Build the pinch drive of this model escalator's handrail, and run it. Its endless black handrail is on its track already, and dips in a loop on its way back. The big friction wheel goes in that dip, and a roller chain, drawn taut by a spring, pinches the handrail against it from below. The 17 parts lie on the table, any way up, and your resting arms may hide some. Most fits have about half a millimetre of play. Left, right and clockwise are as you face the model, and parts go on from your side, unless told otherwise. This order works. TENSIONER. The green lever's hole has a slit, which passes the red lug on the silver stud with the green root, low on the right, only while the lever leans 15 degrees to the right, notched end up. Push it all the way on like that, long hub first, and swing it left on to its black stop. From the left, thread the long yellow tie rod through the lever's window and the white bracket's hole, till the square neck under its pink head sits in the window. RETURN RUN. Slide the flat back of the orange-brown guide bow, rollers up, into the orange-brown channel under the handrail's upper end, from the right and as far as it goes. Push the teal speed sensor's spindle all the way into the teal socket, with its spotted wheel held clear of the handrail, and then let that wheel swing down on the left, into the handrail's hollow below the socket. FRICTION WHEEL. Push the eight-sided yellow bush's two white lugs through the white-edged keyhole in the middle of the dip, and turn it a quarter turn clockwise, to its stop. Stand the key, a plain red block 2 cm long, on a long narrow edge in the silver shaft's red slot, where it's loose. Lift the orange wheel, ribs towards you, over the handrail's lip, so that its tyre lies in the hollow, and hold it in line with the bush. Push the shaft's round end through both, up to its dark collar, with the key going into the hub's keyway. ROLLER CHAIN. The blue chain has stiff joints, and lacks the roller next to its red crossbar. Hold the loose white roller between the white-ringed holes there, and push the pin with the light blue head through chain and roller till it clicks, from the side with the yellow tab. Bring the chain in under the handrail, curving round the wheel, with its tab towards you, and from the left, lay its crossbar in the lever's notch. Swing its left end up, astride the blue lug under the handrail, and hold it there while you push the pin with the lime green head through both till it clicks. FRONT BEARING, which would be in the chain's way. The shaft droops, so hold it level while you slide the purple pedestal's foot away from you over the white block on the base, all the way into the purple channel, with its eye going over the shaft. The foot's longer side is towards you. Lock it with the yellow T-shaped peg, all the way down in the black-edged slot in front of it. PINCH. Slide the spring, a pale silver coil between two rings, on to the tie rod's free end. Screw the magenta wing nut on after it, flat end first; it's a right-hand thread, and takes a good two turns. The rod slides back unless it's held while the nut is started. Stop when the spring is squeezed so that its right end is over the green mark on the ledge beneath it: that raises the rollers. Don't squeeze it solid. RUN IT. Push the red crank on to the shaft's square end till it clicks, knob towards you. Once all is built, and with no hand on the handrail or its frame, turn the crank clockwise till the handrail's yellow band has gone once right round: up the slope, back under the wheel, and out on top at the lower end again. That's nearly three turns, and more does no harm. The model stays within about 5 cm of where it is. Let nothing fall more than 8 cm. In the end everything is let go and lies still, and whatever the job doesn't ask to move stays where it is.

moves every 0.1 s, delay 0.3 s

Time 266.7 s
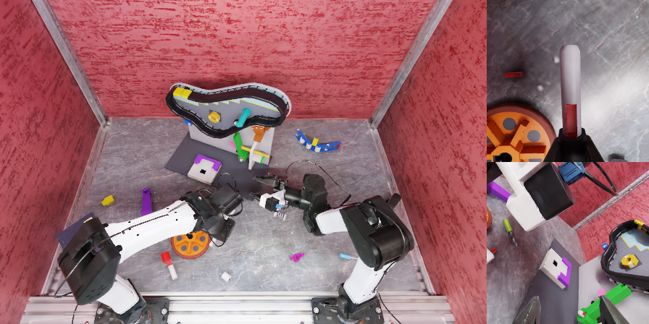C556 R511703363405507531514421560051 L488720335519595523586496450020

R482495505516508491500 L499479537498489489490
R484493507517509491500 L500479538499489488490
R485492506517509490500 L499479539500489488490
R486491505518509490500 L498479540500489488490
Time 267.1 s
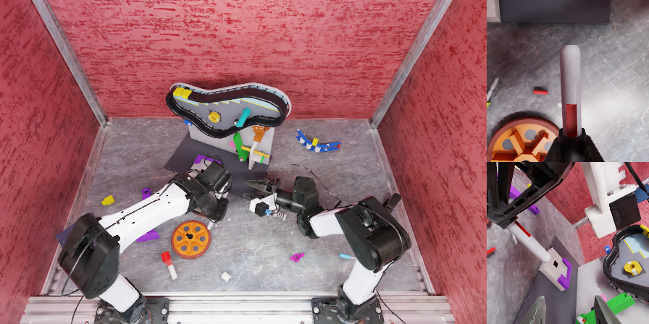C556 R506705362406511534510417554042 L484714347523594525592488463020

R487490504518509491500 L499480538501490488490
R486488503520510489500 L498481538501490488490
R484487501521511488500 L497481537501491489490
R483485499523511486500 L498481535502492489490
